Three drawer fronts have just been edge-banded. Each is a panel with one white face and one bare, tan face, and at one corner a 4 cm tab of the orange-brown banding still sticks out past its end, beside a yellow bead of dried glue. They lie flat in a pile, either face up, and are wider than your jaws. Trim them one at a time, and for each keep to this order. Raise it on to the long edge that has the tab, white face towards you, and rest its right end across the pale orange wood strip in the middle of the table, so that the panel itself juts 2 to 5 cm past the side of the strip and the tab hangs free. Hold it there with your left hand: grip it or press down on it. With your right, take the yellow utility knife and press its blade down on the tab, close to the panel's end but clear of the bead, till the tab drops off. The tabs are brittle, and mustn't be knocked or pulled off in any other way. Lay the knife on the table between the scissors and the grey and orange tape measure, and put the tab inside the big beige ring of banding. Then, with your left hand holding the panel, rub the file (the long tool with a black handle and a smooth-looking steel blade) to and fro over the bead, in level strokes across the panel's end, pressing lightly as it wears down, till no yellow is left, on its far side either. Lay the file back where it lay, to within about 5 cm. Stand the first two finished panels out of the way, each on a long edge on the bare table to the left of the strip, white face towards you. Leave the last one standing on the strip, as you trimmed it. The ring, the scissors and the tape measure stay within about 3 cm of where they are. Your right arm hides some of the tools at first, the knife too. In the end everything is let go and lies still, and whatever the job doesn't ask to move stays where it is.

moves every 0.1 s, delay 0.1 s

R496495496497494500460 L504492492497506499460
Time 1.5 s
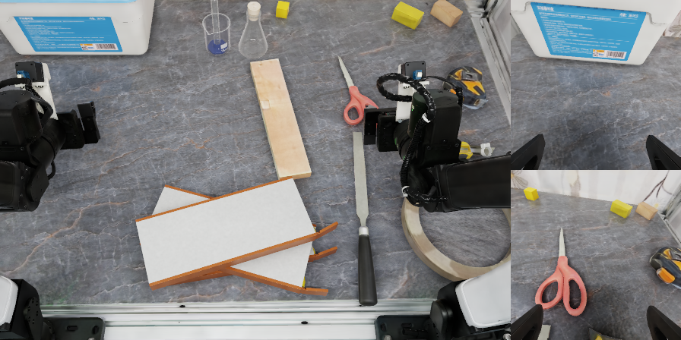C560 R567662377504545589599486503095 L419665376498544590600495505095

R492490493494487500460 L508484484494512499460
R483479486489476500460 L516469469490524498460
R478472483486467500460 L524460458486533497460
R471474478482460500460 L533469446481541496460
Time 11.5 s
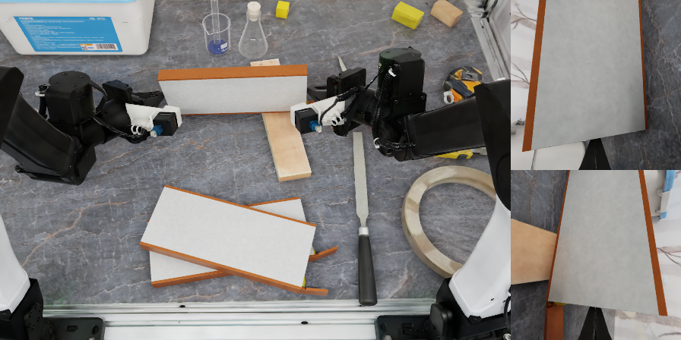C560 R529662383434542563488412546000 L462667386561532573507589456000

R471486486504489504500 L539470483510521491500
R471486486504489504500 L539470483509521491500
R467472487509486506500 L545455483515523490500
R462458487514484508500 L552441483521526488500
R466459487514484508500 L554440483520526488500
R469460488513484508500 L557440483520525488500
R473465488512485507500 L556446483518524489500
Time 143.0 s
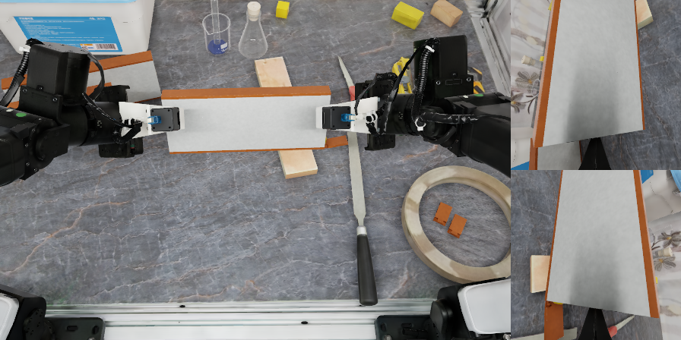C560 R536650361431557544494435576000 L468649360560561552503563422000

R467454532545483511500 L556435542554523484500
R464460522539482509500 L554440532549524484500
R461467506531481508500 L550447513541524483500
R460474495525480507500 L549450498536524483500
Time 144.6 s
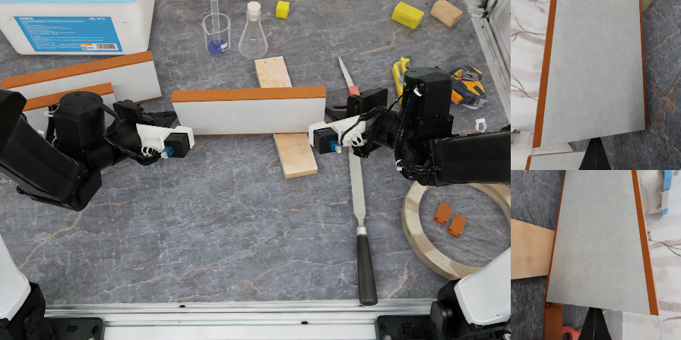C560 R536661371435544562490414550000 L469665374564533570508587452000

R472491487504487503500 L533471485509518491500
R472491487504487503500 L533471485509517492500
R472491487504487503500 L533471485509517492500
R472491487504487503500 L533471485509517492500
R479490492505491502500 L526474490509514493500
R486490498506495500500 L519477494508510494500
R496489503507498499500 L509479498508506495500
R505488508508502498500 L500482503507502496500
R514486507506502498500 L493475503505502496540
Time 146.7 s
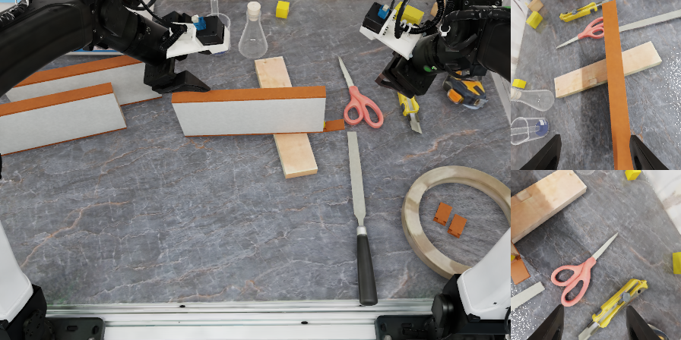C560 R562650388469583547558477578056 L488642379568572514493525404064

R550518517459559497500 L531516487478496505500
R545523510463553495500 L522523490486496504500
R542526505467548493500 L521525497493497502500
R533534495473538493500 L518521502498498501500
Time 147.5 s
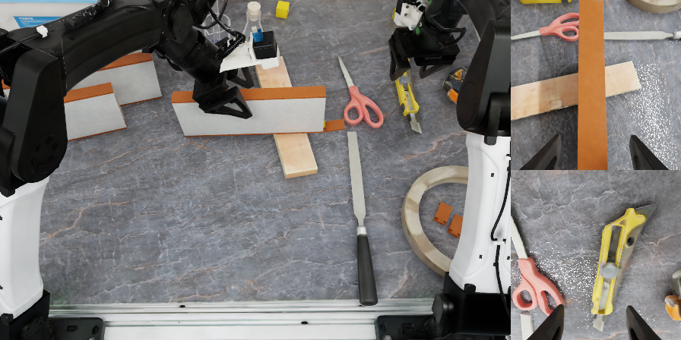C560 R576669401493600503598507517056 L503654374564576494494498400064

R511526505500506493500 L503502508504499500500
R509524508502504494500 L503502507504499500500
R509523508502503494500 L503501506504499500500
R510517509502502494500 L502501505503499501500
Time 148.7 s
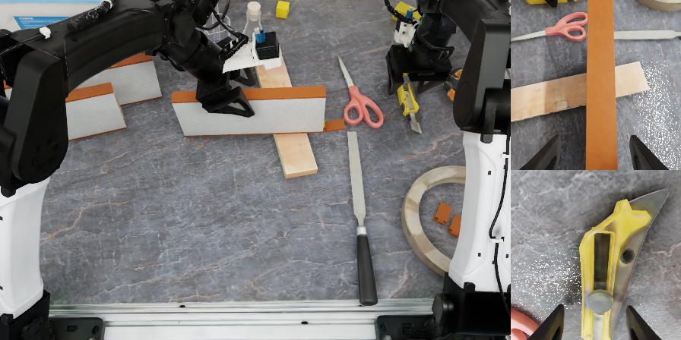C560 R579679401497600502600502509056 L503655376564577498495501400064

R502498502
R501496503
R500496503
R500496503
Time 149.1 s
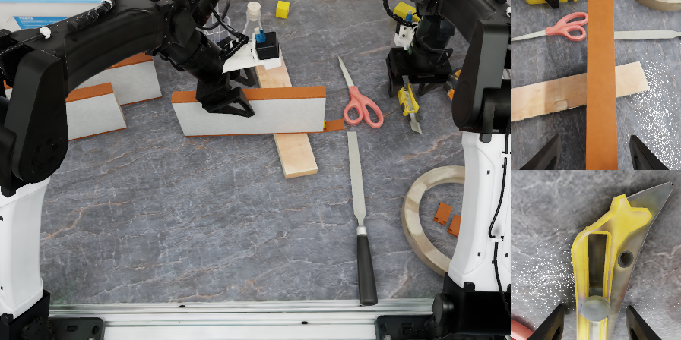C560 R579680401499600501600501509056 L503655376564577498495501400064

R499497501
hold
hold
hold
R500499499 L500501497500500500477
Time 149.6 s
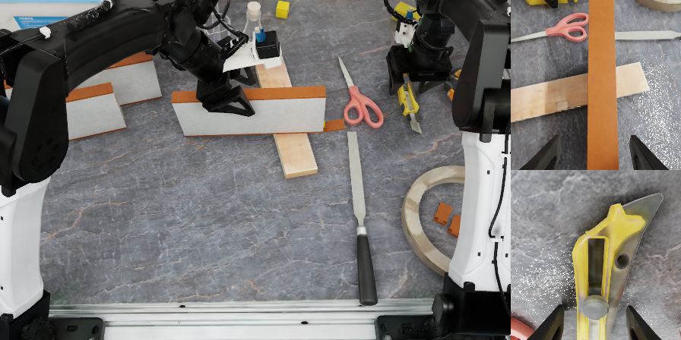C560 R579679402499600502600501509056 L503655376564577498495501400064

R500499500 L500500496500499500477
R500499500500500500460 L500501496500499500460
R500499500500500500460 L500500496500499500460
R500499500500500500463 L500500497501500500472
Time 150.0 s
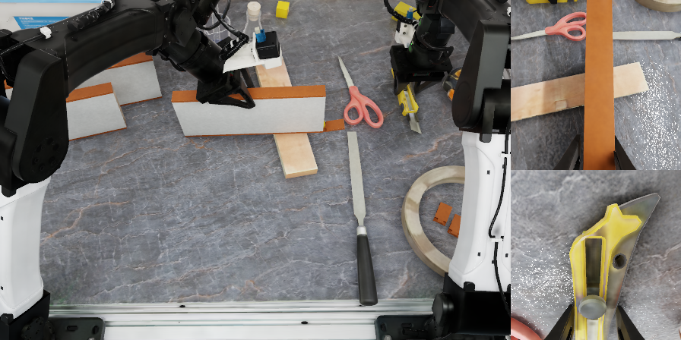C560 R579679402499600502600501509037 L503655376564577498496500400025

R499499500500500500465 L500499497501500500478
R499499500500500500465 L500499497501500500478
R500499500500500500465 L500499497501500500478
R500486500500500504490 L492517492497499505490
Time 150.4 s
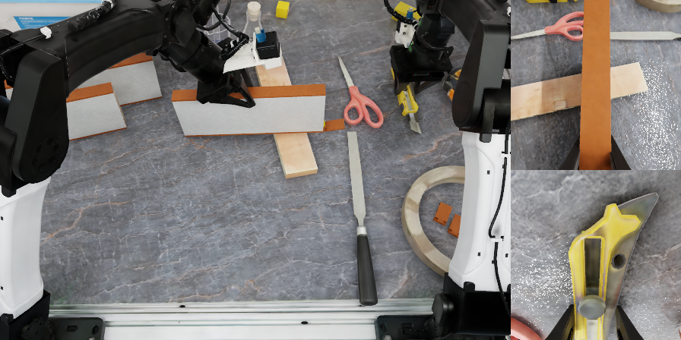C560 R579679402499600502600501509036 L504655376564577497496500400022

R499473499500499507490 L484534488493498511490
R495456499501498513490 L485533488492498511490
R492447496501497518490 L485532489492498510490
R479451491502495529490 L485532488491498510490
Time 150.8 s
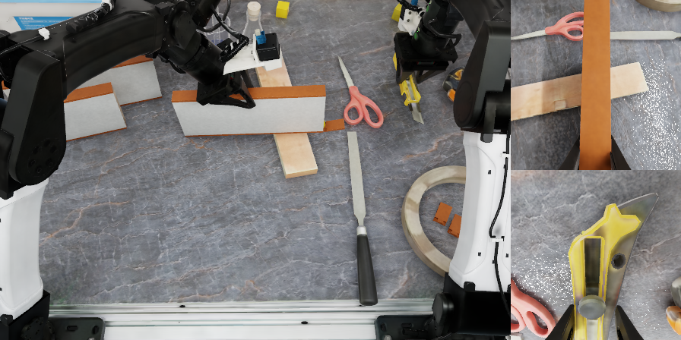C560 R579670403493600505599506510036 L504655375564577499497501400022

R465458486502493537490 L485532488491498510490
R449470482502491545490 L485532489491498510490
R440468484506491550490 L485532489491498510490
R435465486510492553490 L486531489491498510490
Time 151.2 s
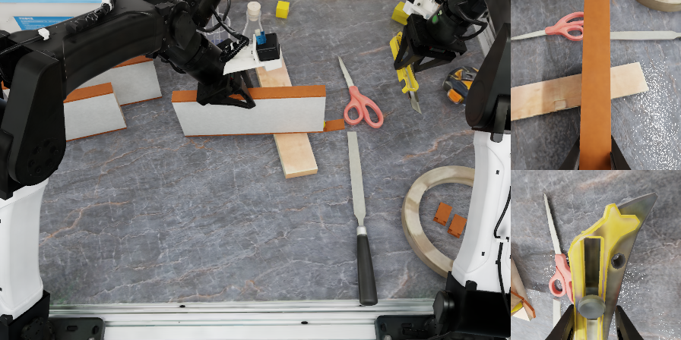C560 R572662400462593503592537513036 L504655375564577499497501400022

R435458492515494554490 L486532489491498510490
R439455499519496551490 L486531489492498510490
R443454503522498549490 L486531489492498510490
R449463505521498542490 L486531489492498510490
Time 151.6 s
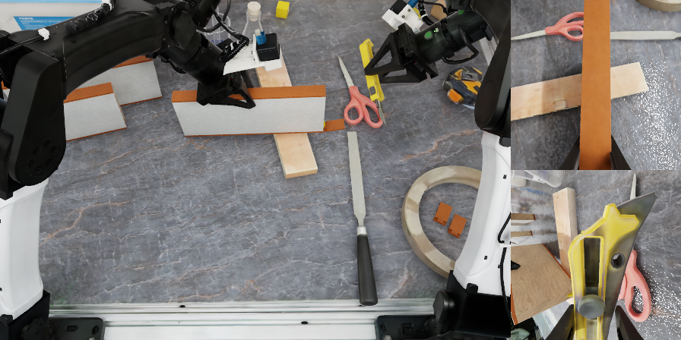C560 R558659394428570502569571515036 L504655375564577499497501400022

R454471505520499536490 L485532489491498510490
R458482506518499528490 L485532489491498510490
R462489505515499522490 L485532489491498510490
R471489508514499516490 L486531489491498510490
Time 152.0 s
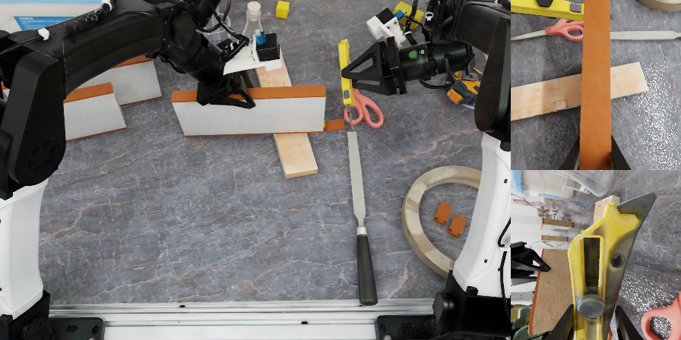C560 R547659393410543508544587521036 L504655375564577499497501400022

R478487509513500513490 L486532489491498510490
R486481508511500511490 L486531489492498510490
R491478505509499509490 L486531489492498510490
R493475504509498508490 L486532489491498510490
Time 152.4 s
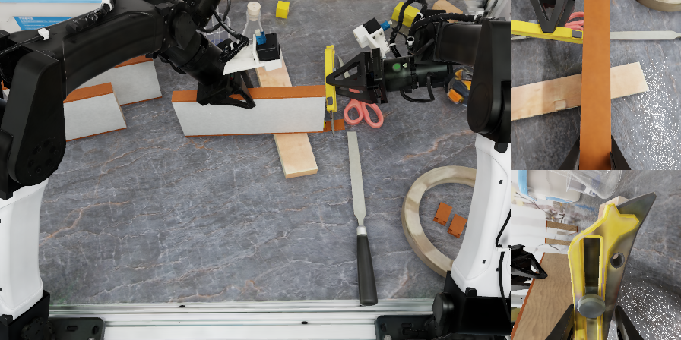C560 R540664393407535511536590524036 L504655375564577499497501400022

R494476502508498507490 L485532489491498510490
R494476501508498506490 L485532489491498510490
R494477501507498506490 L486531489491498510490
R494479500506498505490 L486531489491498510490
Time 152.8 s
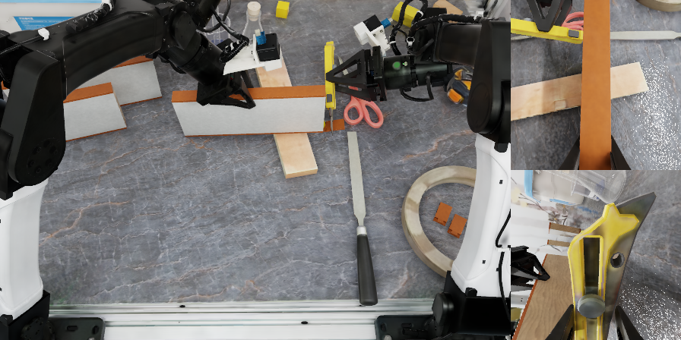C560 R540662394406533512535590527036 L504655375564577499497501400022

R495485498504499504490 L486531489492498510490
R497493498501499503490 L486531489492498510490
R499500498 L486531489492498510490
R500503499 L485532489491498510490
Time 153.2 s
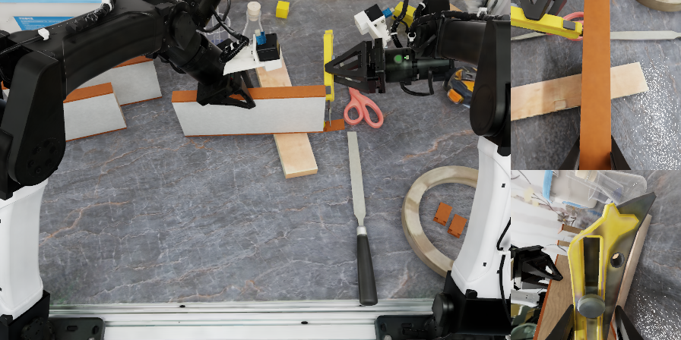C560 R539657394405528512530590533036 L504655375564577499497501400022

R501504500 L485532489491498510490
R501504500 L485532489491498510490
R501504500 L485531489491498510490
R501504500 L485532489491498510490
R501504501 L486531489491498510490
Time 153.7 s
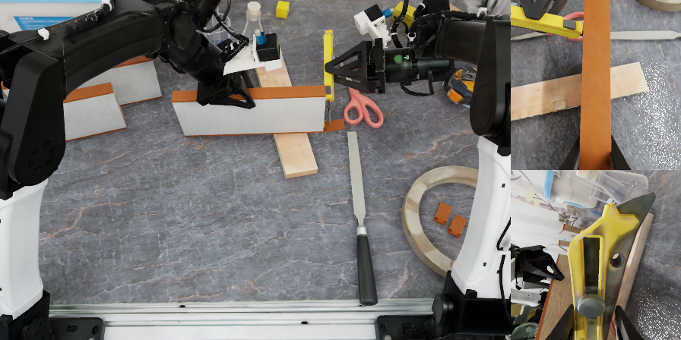C560 R539657394405527512530590532036 L504655375564577499497501400022

R501504501 L486531489491498510490
R501504501 L486531489492498510490
R501503501 L486531490492498510490
R501503501 L486531489491498510490
R501503501 L485532489491498510490
R501503501 L486531489491498510490
R501502501 L486531490492498510490
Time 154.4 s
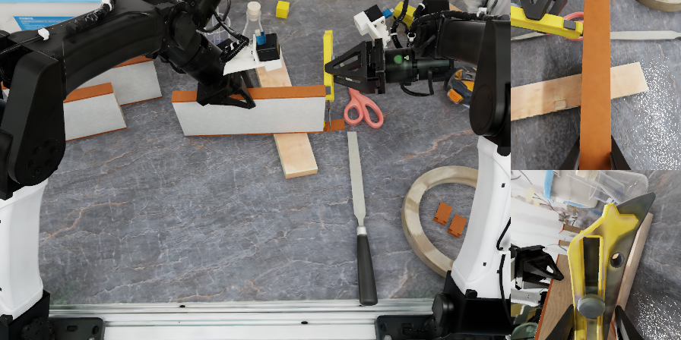C560 R539657394405527512530590532036 L504655375564577499497501400022

L486531489492498510490
L486531489491498510490
L486531489491498510490
L486531489491498510490
R501506501 L486531490492498510490
R501511503 L486531490492498510490
R501514502 L486531490491498510490
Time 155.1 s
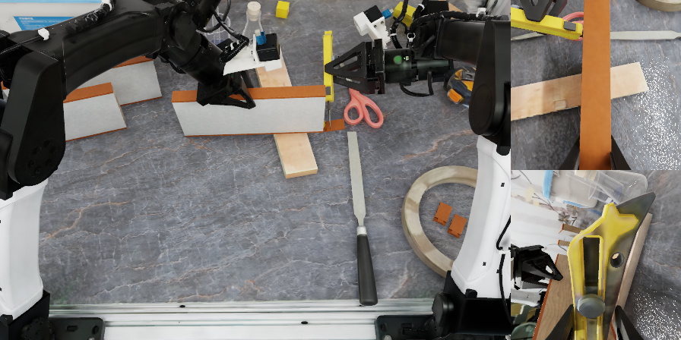C560 R539657394405527512530590532036 L504655375564577499497501400022

R501515502 L485531489491498510490
R502512501 L486531489491498510490
R502512501 L486531489492498510490
R501508501 L486531490491498510490
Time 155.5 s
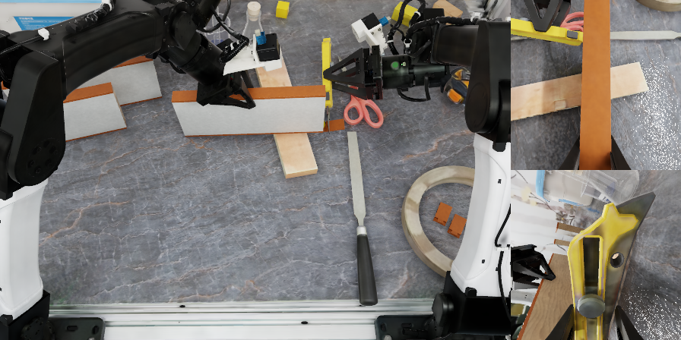C560 R539661394405528511530591530036 L504655375564577499497501400022

R500506500 L486531490491498510490
R500504500 L486531490491498510490
R500504500 L486531489491498510490
R501504500 L486531490492498510490
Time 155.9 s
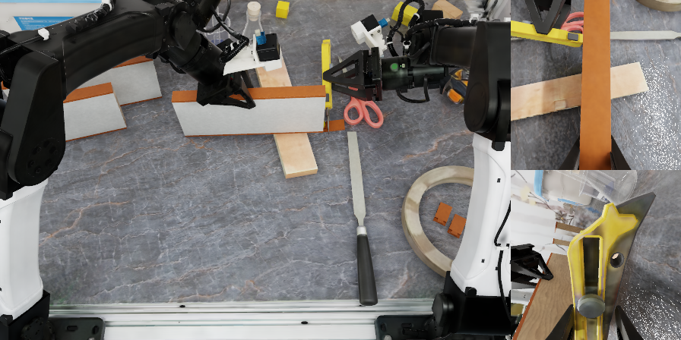C560 R539663394405528511530590531036 L504655375564577499497501400022

R500504500 L486531489491498510490
R500504499 L486531490492498510490
R500504498 L486531490491498510490
R500503497 L486531489491498510490
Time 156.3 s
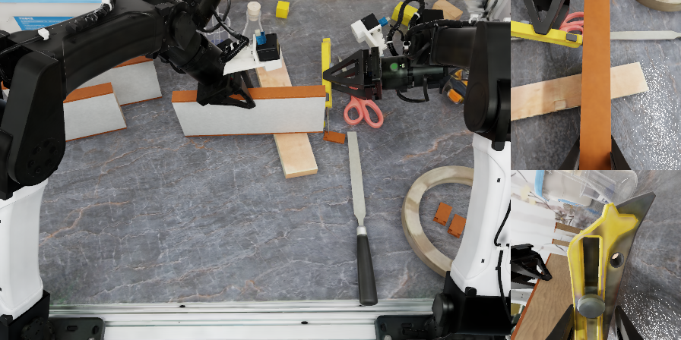C560 R539663395405527512530590533036 L504655375564577499497501400022

R500503498 L486531490492498510490
R500502499 L486531490492498510490
L486531490491498510490
L485531489491498510490
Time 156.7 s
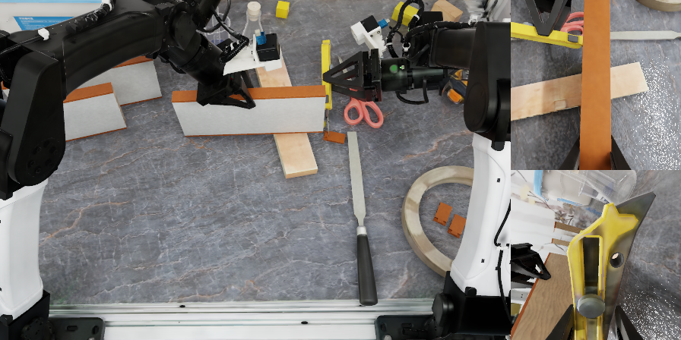C560 R539663394405528511530590532036 L504655375564577499497501400022

L486531489491498510490
R503490499 L486531490492498510490
R507479499 L486531490492498510490
R519468495499501494490 L486531489491498510490
R530458493499502489490 L486531489491498510490
R542458492498503480490 L486531489491498510490
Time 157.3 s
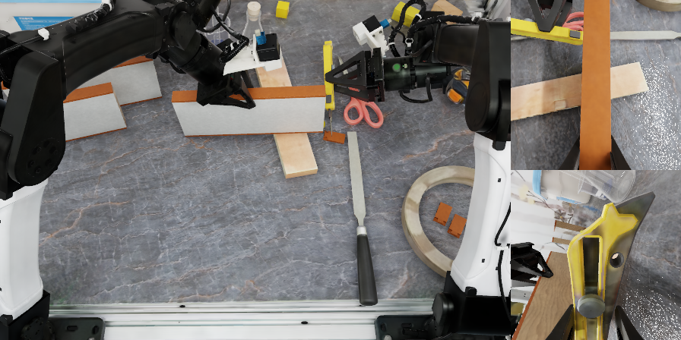C560 R541662394405530511532590529036 L504655375564577499497501400022

R548460489497504472490 L486531489491498510490
R548471493495504463490 L486531490492498510490
R548484495492504457490 L486531490491498510490
R547496500489505453490 L486531490491498510490
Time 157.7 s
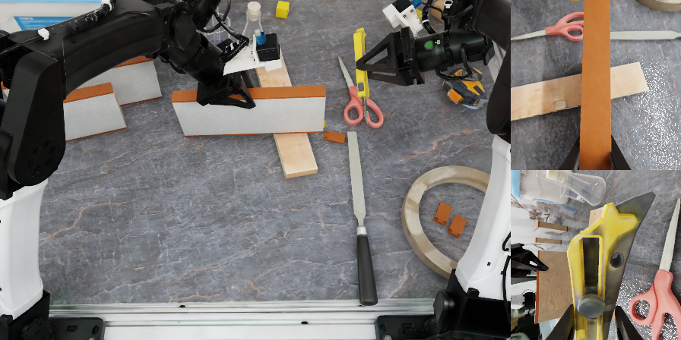C560 R554654394417554514556579525036 L504655375564577499497501400022

R549503502487507451490 L486531490492498510490
R550508503486509450490 L486531490492498510490
R550516503484510450490 L486531490492498510490
R547525501484510453490 L486531489491498510490
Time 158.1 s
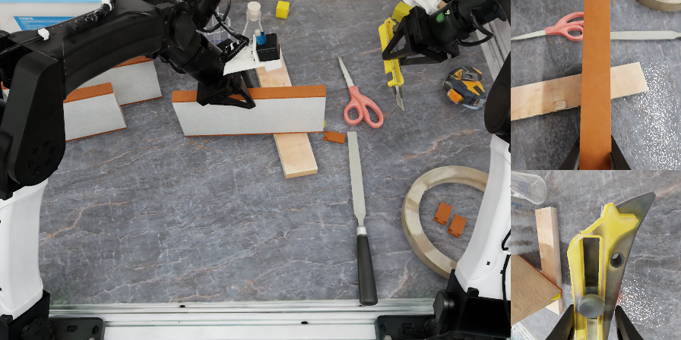C560 R567653399451586515587547518036 L504655375564577499497501400022

R546529500485510455490 L485532489491498510490
R539535497488509465490 L486531489491498510490
R531539498492508473490 L486531490492498510490
R521536498496506482490 L486531490492498510490
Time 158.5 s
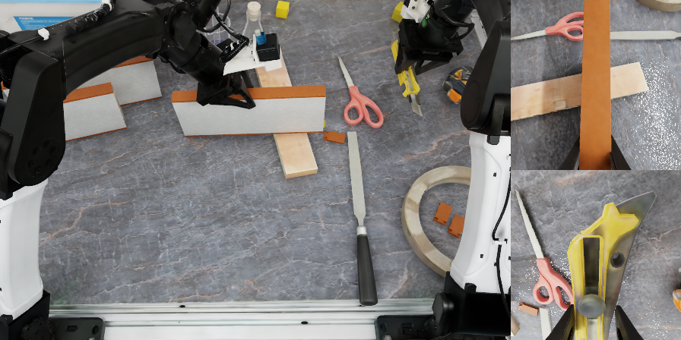C560 R576665401486599504599513509036 L504655375564577499497501400022

R514533501499504488490 L486531489491498510490
R509523505501503492490 L486531489491498510490
R506513507503502494490 L486531489491498510490
R504507507503502495490 L486531490492498510490
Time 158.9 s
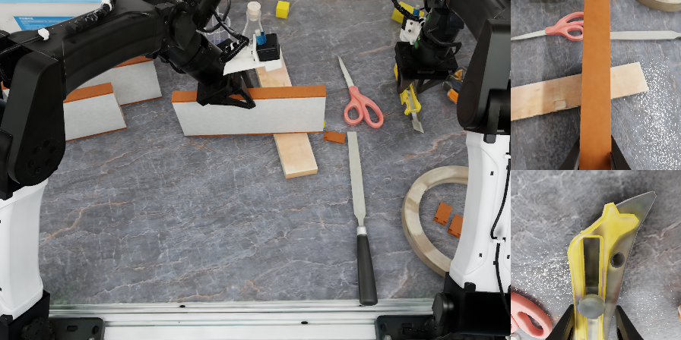C560 R579676400495600500600505506036 L504655375564577499497501400022

R503505504502502496490 L486531489491498510490
R503502503502502496518 L486531489491498510490
R503500502501502496518 L486531490491498510490
R503498501500502496516 L486531490492498510490
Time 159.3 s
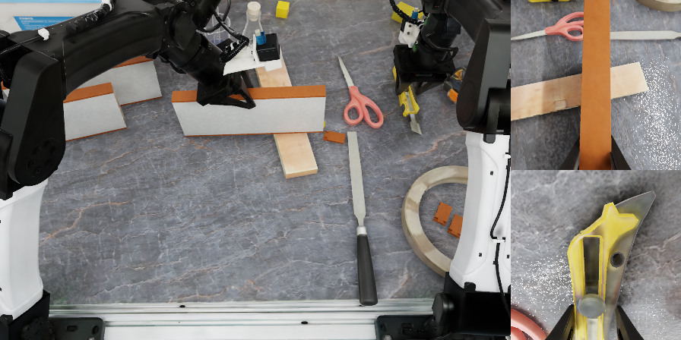C560 R580679401496600502600504506044 L504655375564577499497501400022

R502497501500502496500 L486531490492498510490
R502497500500502496500 L486531490492498510490
R503497500500502496500 L486531489491498510490
R502497500500502497500 L485532489491498510490
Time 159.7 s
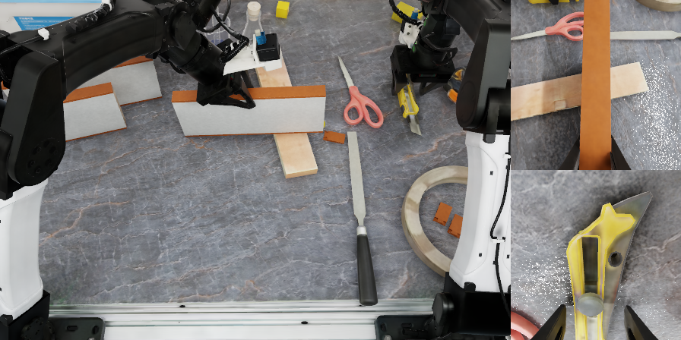C560 R580679401497600502600503506052 L504655375564577499497501400022

R502497501 L486531489491498510490
R502497501 L486531490492498510490
R501497501 L486531490491498510490
L486531490491498510490
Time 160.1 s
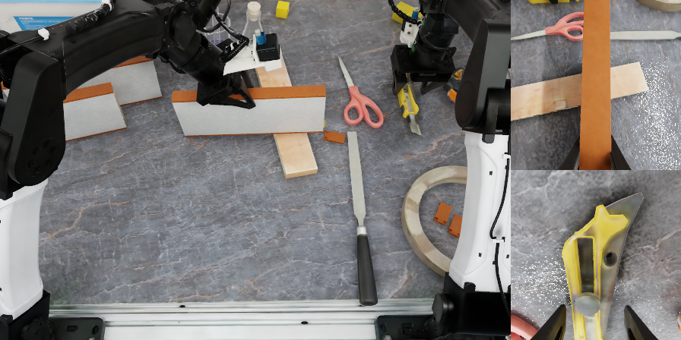C560 R580679401499600502600501504052 L504655375564577499497501400022

L486531490492498510490
L486531489492498510490
L486531490491498510490
L486531489491498510490
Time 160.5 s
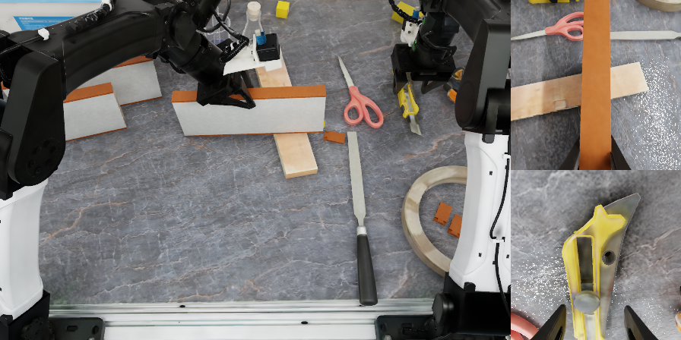C560 R580678401499600502600501504052 L504655375564577499497501400022

R499488500 L486531489491498510490
R499475499 L486531490492498510490
R498460497500502501500 L486531490492498510490
R496451493499505501500 L486531489491498510490
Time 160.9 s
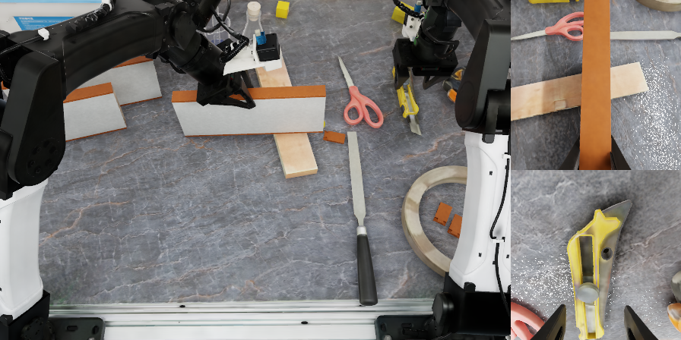C560 R580674402499600503600501504052 L504655375564577499497501400022

R488457484497516502494 L486531489491498510490
R480465477496525504494 L486531489491498510490
R472479469494535505500 L486531490492498510490
R468483469495542506500 L486531489492498510490
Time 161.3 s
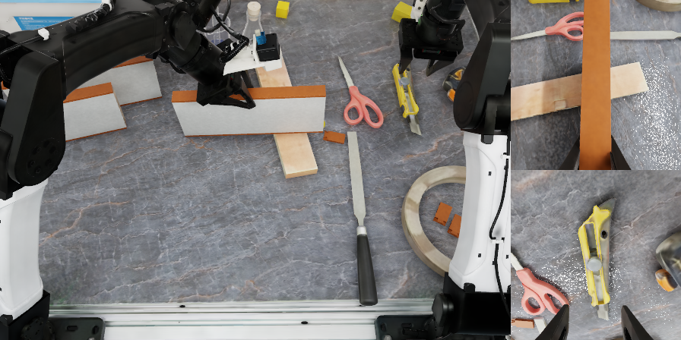C560 R578664400499600502599501489047 L504655375564577499497501400022

R467486470497547506500 L486531490492498510490
R467488473498550507500 L485531489491498510490
R467489477500552506500 L485532489491498510490
R467490481501552506500 L485531489491498510490
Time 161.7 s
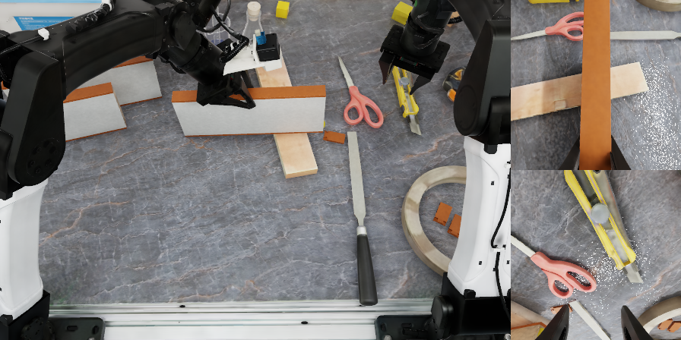C560 R570662391496600495589501454047 L504655375564577499497501400022

R466490482501553506500 L486531489491498510490
R466491482501553506500 L486531490492498510490
R467492482501553506500 L486531490491498510490
R467493482501553506500 L486531490491498510490
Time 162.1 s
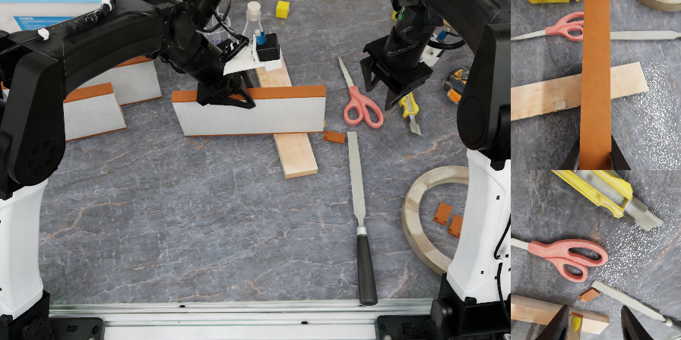C560 R560662382491599496552501415047 L504655375564577499497501400022

R468498485501549506500 L486531490491498510490
R470503487501546506500 L486531490491498510490
R474515493502536505500 L486531490492498510490
R478525497502528504500 L486531489491498510490
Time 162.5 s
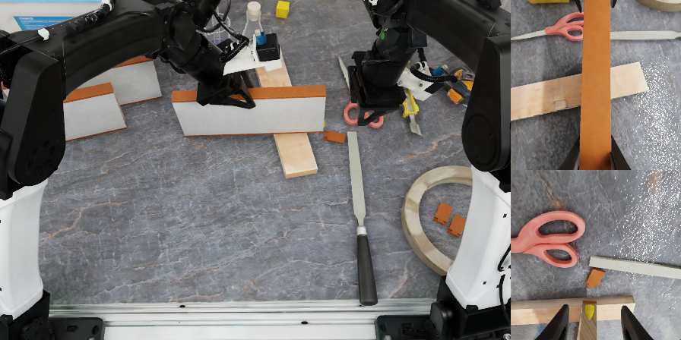C560 R551663375487599498510500401047 L504655375564577499497501400022

R483530502503518504500 L486531490491498510490
R486531506504511503500 L486531490492498510490
R491528507504507503500 L486531490491498510490
R493527505503504502500 L486531490491498510490
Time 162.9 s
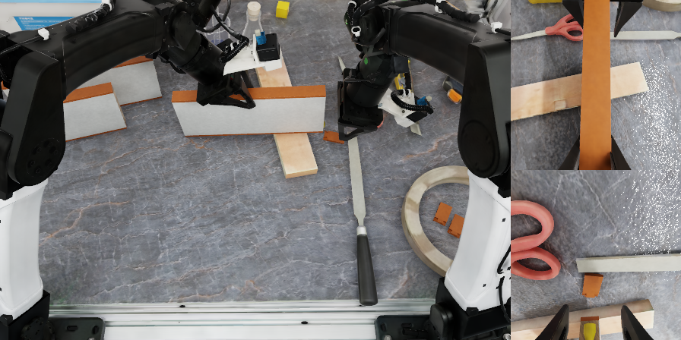C560 R546672374485599502493501400047 L504655375564577499497501400022

R496525501501502502500 L486531489491498510490
R497523499 L486531489491498510490
R497517499 L486531490492498510490
R498512498 L486531490492498510490
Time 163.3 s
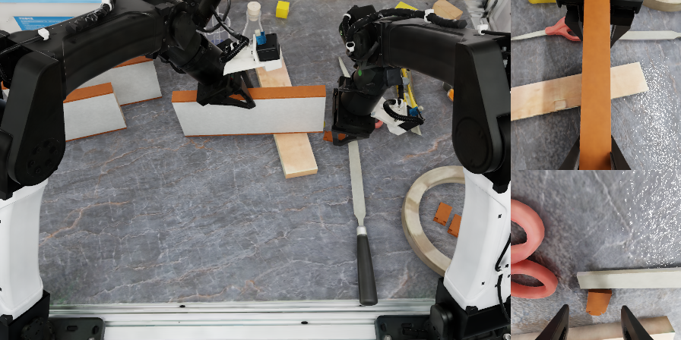C560 R546678375485599504490502400047 L504655375564577499497501400022

R498508497 L486531490491498510490
R499507495 L486531489491498510490
R499507494 L486531489491498510490
R499507493 L486531490492498510490
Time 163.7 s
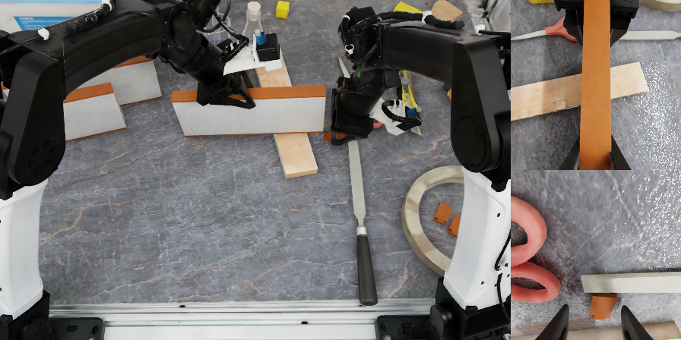C560 R545679376484599505490503401047 L504655375564577499497501400022

R499505495 L486531490491498510490
R500503497 L486531489491498510490
R500501499 L486531490492498510490
L486531490492498510490
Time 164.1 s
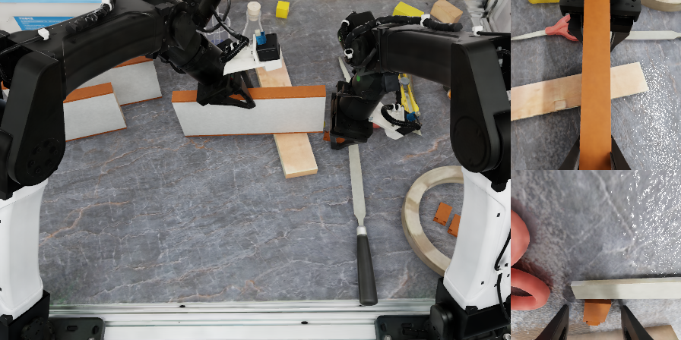C560 R545680374484599504490502400047 L504655375564577499497501400022

L486531489491498510490
R501501499500500499460 L486532489491498510490
R501501499500500499460 L486531489491498510490
R501501501501500499474 L486531490492498510490
R502501499500500499481 L486531490491498510490
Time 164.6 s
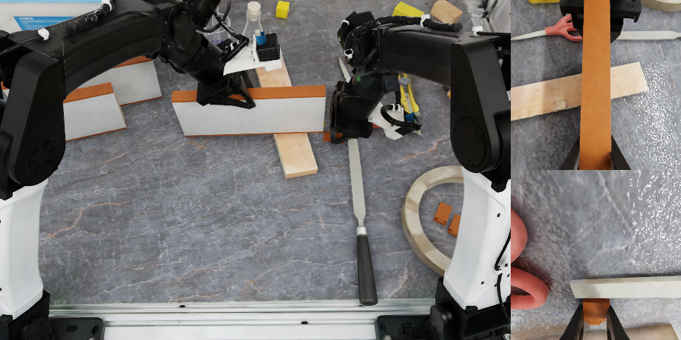C560 R545680374483598504490502400020 L504655375564577499497501400022

R502501499500500499481 L486531490491498510490
R502501499500500499481 L486531490492498510490
R505488499 L486531490492498510490
R508475499 L486531489491498510490
R515456497500499498490 L486531489491498510490
R521438496501497498490 L486532489491498510490
